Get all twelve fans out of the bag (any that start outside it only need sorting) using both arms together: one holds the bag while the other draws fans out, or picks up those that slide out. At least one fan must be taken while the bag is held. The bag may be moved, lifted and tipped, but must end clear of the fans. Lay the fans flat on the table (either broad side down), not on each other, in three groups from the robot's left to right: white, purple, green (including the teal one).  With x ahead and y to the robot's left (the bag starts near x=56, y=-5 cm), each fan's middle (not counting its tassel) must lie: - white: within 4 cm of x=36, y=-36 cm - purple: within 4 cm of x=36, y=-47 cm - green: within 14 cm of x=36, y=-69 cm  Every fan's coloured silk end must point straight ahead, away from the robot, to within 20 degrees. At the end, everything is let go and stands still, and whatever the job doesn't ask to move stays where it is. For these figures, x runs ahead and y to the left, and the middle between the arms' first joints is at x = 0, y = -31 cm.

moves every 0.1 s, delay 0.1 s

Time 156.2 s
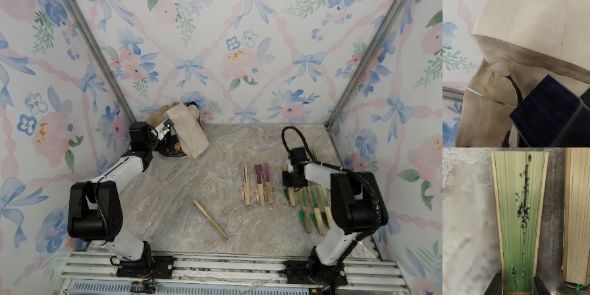C551 R578712363502596529600499495027 L427660405497539592561574471006

R496496502503499502510
R495496502502499502500
R495496501
R496496501
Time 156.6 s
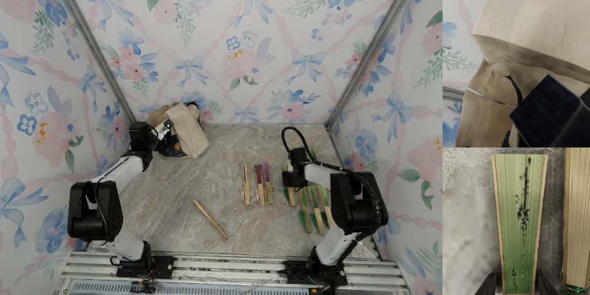C551 R578712363502595531600499495037 L427660405497539592561574471006

R496485491498499501500
R497473481494499500500
R483450476495496500500
R471429479499493500500
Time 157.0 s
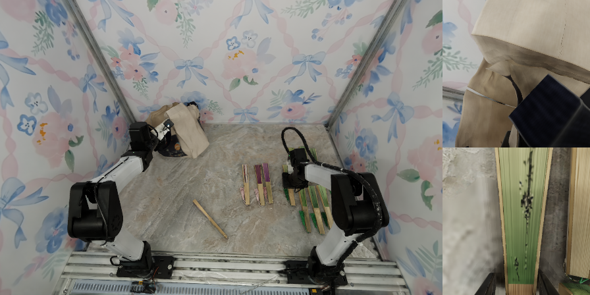C551 R577711359501597526600499497037 L427660405497539592561574471006

R448429480505487501500
R435443474507485502500
R429464461503484501500
R431475456501485500500
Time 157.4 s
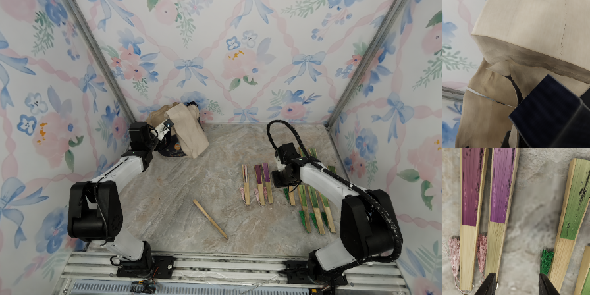C551 R558693353494595529599501516037 L427660405497539592561574471006

R434480457501486499500
R435480460503487500500
R433479463504487501495
R430480467505487502495
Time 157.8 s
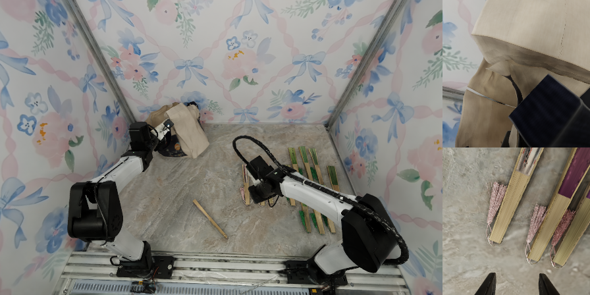C551 R533692337489597524591501541036 L427660405497539592561574471006

R428486468505486502500
R428493467504486501500
R430495468505487502500
R431494471505488503500
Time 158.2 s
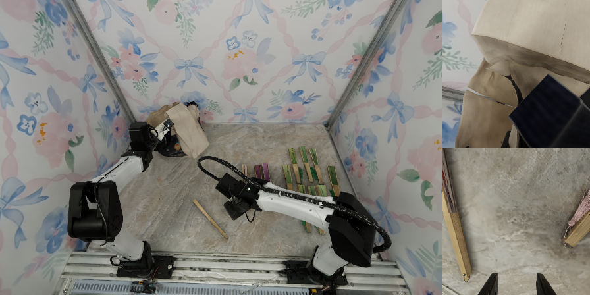C551 R509692323484597520579500561033 L427660405497539592561574471006

R445488482506492504500
R457482493506496506500
R476480504505501506500
R487482508505503505500
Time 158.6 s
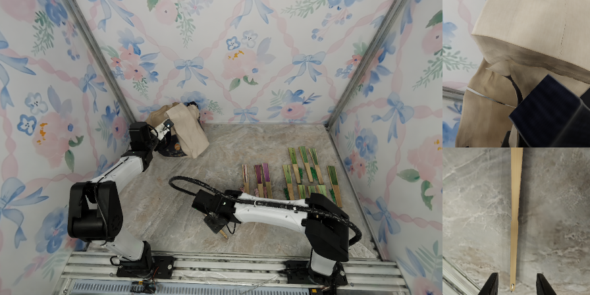C551 R493693314481596519570500571033 L427660405497539592561574471006

R492485508504503504500
R494486508504503503500
R493486507504503503500
R493486507504503503500
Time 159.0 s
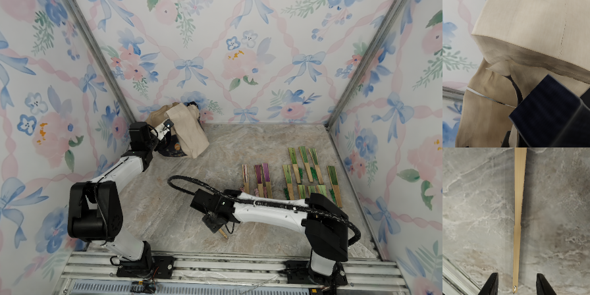C551 R492692315480596520570500571033 L427660405497539592561574471006

R495488506503503503500
R498493503502502501500
R500496501
R500497500
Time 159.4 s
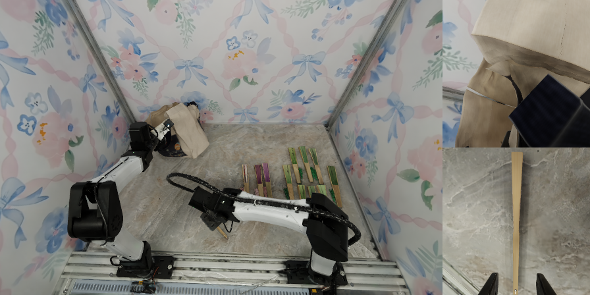C551 R490690317479595523572500569033 L427660405497539592561574471006

R500498500
hold
hold
R497517503496500496507
R493535506491500491507
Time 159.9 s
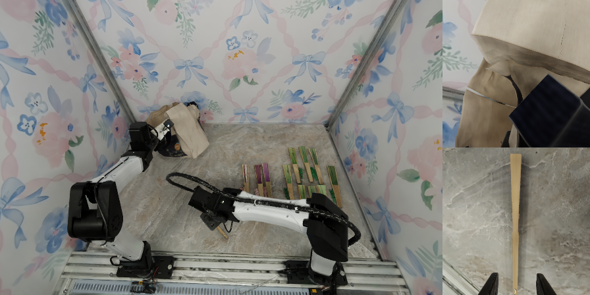C551 R490690317479595523572499569034 L427660405497539592561574471006

R487545511490500491505
R487548512490500492500
R492534510493501496500
R492521508496500500500
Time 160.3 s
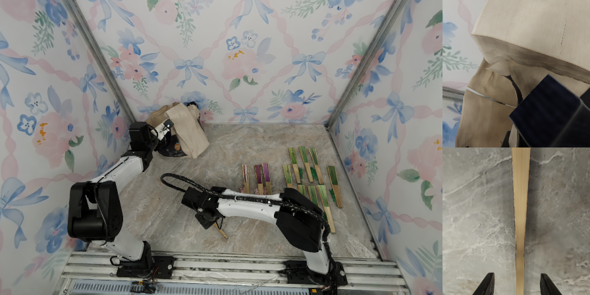C551 R486702320487598517573498568040 L427660405497539592561574471006

R494513504498499502500
R496511503
R498514503
R501517502
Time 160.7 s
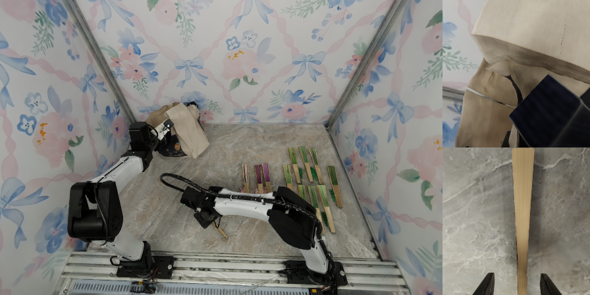C551 R484704321486598516574499568040 L427660405497539592561574471006

R504520501
R506522499497499498500
R508520499497499497500
R508518499497499497500
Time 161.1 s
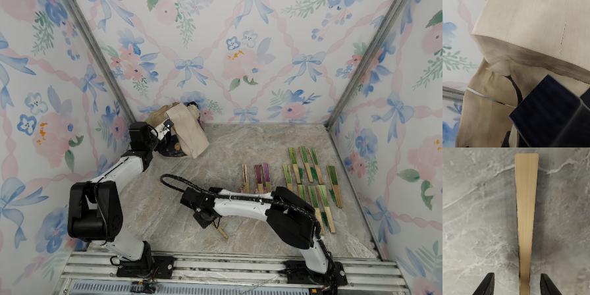C551 R483706321485598517574499568040 L427660405497539592561574471006

R508515499497499497500
R508514499497499498500
R508514499497499498500
R508514499497499498500
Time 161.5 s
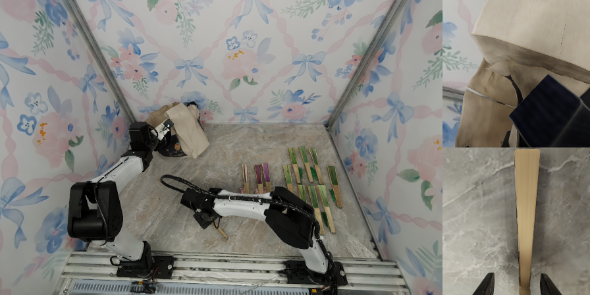C551 R483707321486598516574499568040 L427660405497539592561574471006

R507512499497499498500
R505510500498499498500
R503507500
R502504499
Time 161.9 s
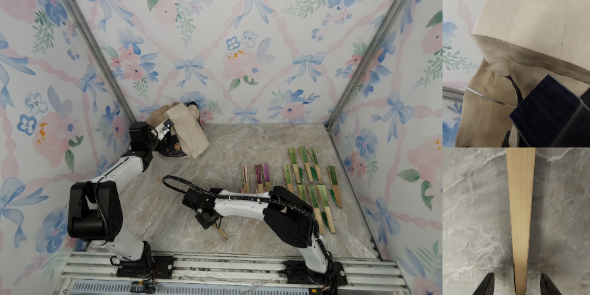C551 R485710321487598514573500568040 L427660405497539592561574471006

hold
hold
hold
hold
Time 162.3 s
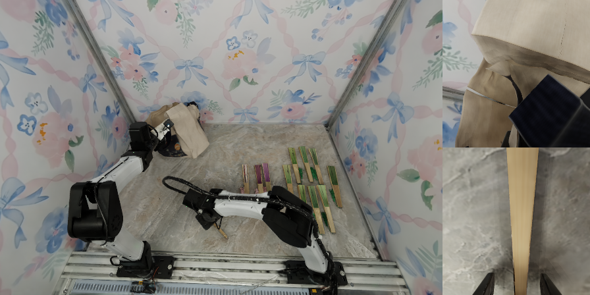C551 R485711321487598514573500569040 L427660405497539592561574471006

hold
hold
R500499500500500500461
R500499500500500500461
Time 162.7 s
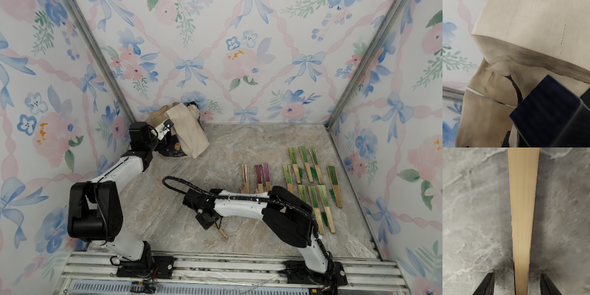C551 R485710321487598514573500569029 L427660405497539592561574471006

R500499500500500500483
R500499500500500500492
R500499500500500500492
R500499500500500500492
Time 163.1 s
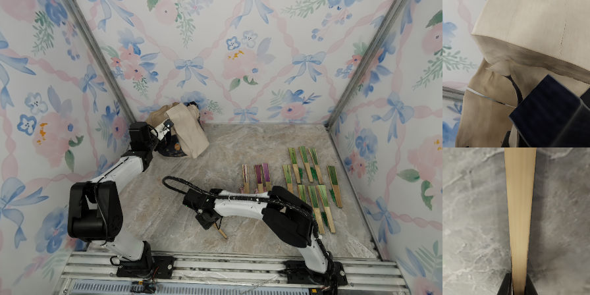C551 R485710321487598514573500569009 L427660405497539592561574471006

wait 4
R507488497498500497492 L505495500507499504494
R515477494497500494492 L510489500515498509494
R512457495497501496492 L515497496516498512494
R506439498497502500492 L517501493516498514494
R498427518496510515492 L515512489510499512494
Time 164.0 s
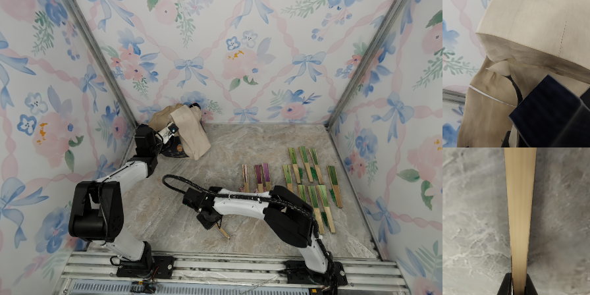C551 R488707320493599511573498568009 L431662403495532595556579476006

R495424536494518527492 L513523487504499510494
R509438560491529536492 L507519492501499507494
R517452574488535542492 L502511497501498505494
R525473576488535542492 L498503500502498503540
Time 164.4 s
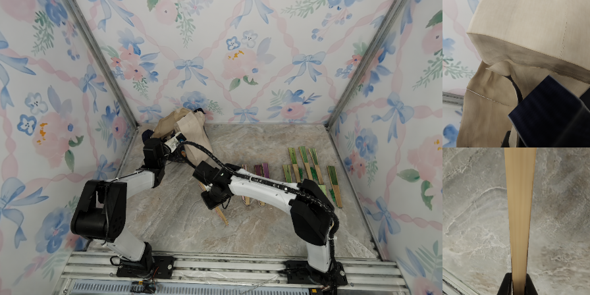C551 R491688334472596510584519551009 L436668399494528596549584478006

R526484575489533542492 L498501500501498503540
R521492566493528539492 L498505499500499503532
R518494561497524537492 L498507499499499503506
R511502548500518530492 L499501484498499502500
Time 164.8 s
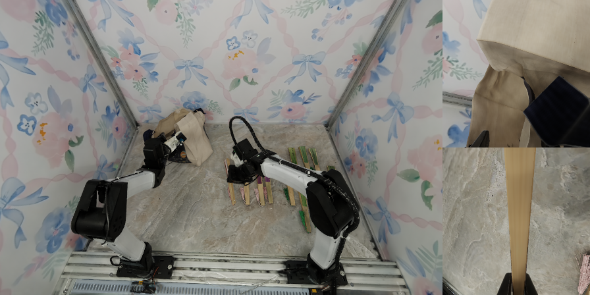C551 R508691357449584515586550511009 L436667399493525597549585481048

R506511538502513524492 L501493469
R497523520502507515492 L499485442496500501500
R493534506501502508492 L495475423496501501500
R491529500501499505492 L482474420495502500500
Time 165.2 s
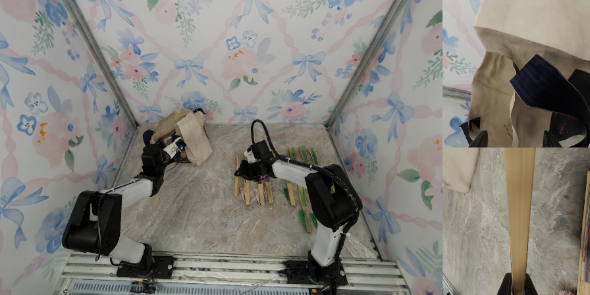C551 R515699366438575523577564496009 L435665388493527596547586479049

R491521501502499504492 L472481425493502500500
R491513501502499504492 L471490450494500500500
R492510499501499503492 L479497469495500500500
R492505499500499503492 L494509486493503500500
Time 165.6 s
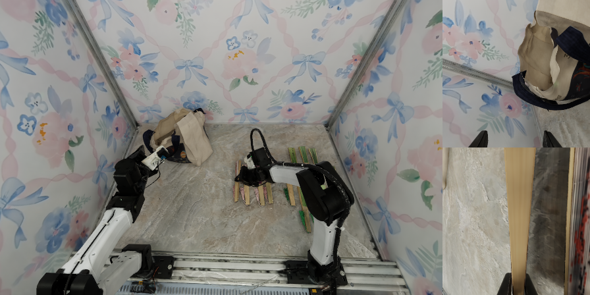C551 R515708365438576522577564494009 L425650367490520597548587487049

R492502499500499503492 L499514493493503499500
R492499500501499503514 L502509495495503499500
R492498500501499504512 L502506496497502499500
R492498500501499504510 L501504496497502499500
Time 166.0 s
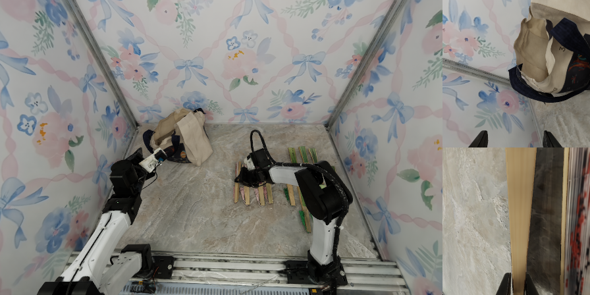C551 R515709365438576521577564494016 L424652366491524597547586483049

R492499499501499503500 L501503496
R494500498 L501503496
R495501498 L501501498
R507493491497499500500
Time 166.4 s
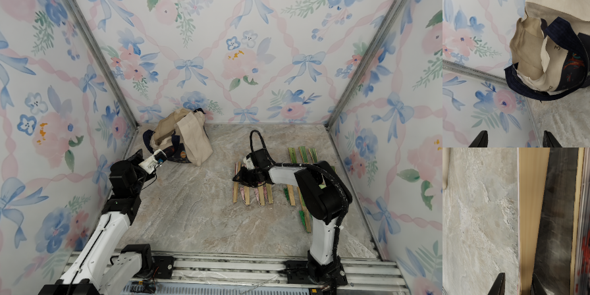C551 R514708365436574522575566495021 L424653365492526596548586481049

R518484484495499498500
R526465481495499495500
R530445483497500494500 L499498501
R546429485505500487500 L499498501
